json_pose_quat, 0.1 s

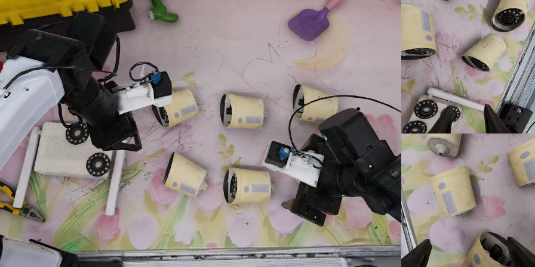R 179 -106 84, 15 50 -85, 96 -29 0, 92. L 238 179 142, -14 -31 -94, -88 -39 26, 40. Camera -5 2 861, 33 8 -94, 3 -100 -7
{"right": {"position": [0.179, -0.106, 0.084], "rotation": [0.163, -0.774, -0.571, -0.219], "gripper": 0.092}, "left": {"position": [0.238, 0.179, 0.142], "rotation": [0.172, 0.833, -0.525, 0.022], "gripper": 0.040}}

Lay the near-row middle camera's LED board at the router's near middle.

{"right": {"position": [0.178, -0.087, 0.090], "rotation": [0.190, -0.721, -0.632, -0.212], "gripper": 0.093}, "left": {"position": [0.244, 0.157, 0.158], "rotation": [0.217, 0.845, -0.487, 0.034], "gripper": 0.039}}
